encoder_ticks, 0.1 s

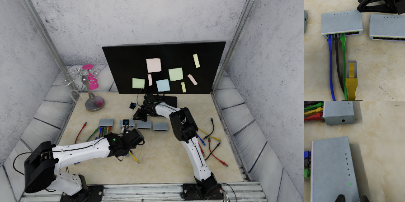R joints 30 139 105 -23 -41 -43, 445 67 53, 6 78 -62, 100 -8 -1, 14. L joints -59 83 53 -36 -36 -52, 252 86 125, 68 3 -73, 2 -100 -3, 6. Camera -146 -47 877, 67 -1 -74, -1 -100 -1
2385,3625,3245,1787,1577,1555,14,1376,2995,2646,1639,1634,1459,6

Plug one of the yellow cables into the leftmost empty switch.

2385,3625,3245,1787,1577,1555,14,1404,3056,2594,1778,1607,1464,0
